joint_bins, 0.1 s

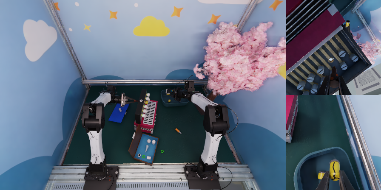R joints 5 119 89 -15 -34 -70, 533 -169 136, 55 60 -58, 81 -23 54, 18. L joints -1 125 94 -42 81 -68, 435 124 171, 1 -99 -14, 78 -8 62, 16. Camera -131 65 903, 65 -1 -76, -1 -100 1

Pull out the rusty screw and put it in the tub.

126 135 143 112 132 134 0 128 128 129 128 128 128 26
